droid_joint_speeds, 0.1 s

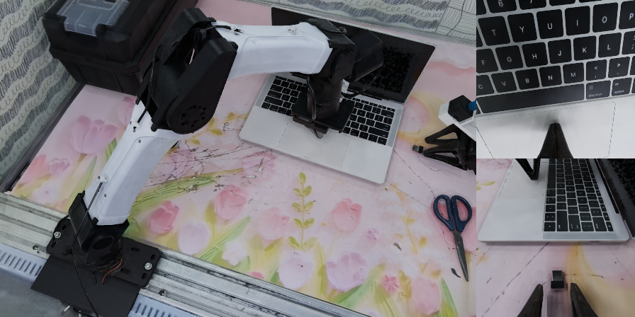R joints -9 127 82 -51 -54 -98, 396 -220 24, 5 81 -58, 100 -6 0, 30. L joints -41 132 108 -59 -1 -30, 363 -3 24, 8 -7 -99, -18 -98 6, 0. Camera -135 -19 699, 49 20 -85, 33 -94 -3

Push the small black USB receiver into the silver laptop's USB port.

[0.01, 0.00, -0.01, 0.04, 0.00, 0.02, 0.67, 0.00, 0.01, 0.02, -0.02, -0.01, 0.00, 1.00]
